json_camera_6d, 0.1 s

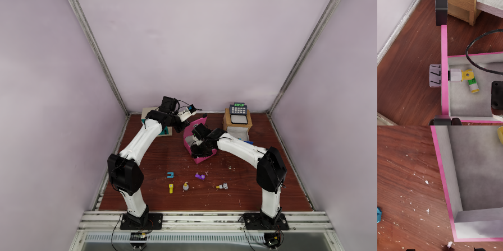R 46 168 856, -31 48 82, 92 -4 38, 45. L -10 -13 824, 56 8 83, 48 78 -40, 12. Camera 873, -2 -64 -77
{"right": {"position": [0.046, 0.168, 0.856], "rotation": [-0.220, -0.874, 0.433, 0.924, -0.044, 0.381], "gripper": 0.045}, "left": {"position": [-0.010, -0.013, 0.824], "rotation": [0.679, -0.618, -0.395, 0.480, 0.782, -0.399], "gripper": 0.012}}

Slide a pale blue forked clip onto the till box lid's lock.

{"right": {"position": [0.014, 0.194, 0.837], "rotation": [-0.589, -0.777, 0.223, 0.708, -0.363, 0.606], "gripper": 0.046}, "left": {"position": [-0.010, -0.013, 0.824], "rotation": [0.679, -0.618, -0.395, 0.480, 0.782, -0.399], "gripper": 0.000}}
